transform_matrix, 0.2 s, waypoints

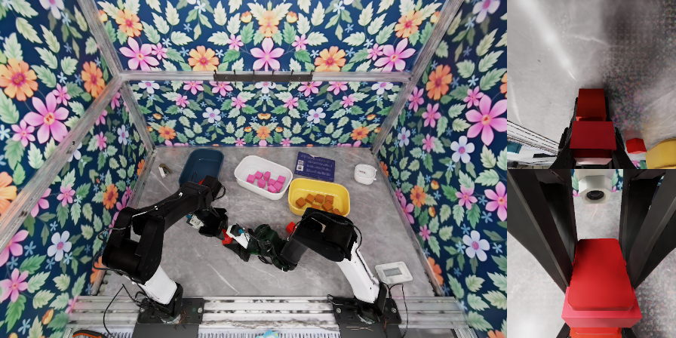R 226 141 17, 30 90 -33, 95 -32 0, 31. L 234 159 69, -10 -34 -93, 95 -32 1, 31. Camera -152 50 875, 65 0 -76, 0 -100 0
right matrix: 0.106 0.948 0.299 0.226 0.313 -0.317 0.895 0.141 0.944 -0.001 -0.331 0.017; gripper: 0.031
left matrix: 0.298 0.949 -0.103 0.234 0.884 -0.316 -0.344 0.159 -0.359 0.012 -0.933 0.069; gripper: 0.031

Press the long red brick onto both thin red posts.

right matrix: 0.107 0.948 0.299 0.226 0.313 -0.317 0.895 0.141 0.944 -0.002 -0.331 0.017; gripper: 0.000
left matrix: 0.289 0.950 -0.115 0.231 0.882 -0.311 -0.355 0.156 -0.373 0.001 -0.928 0.067; gripper: 0.000
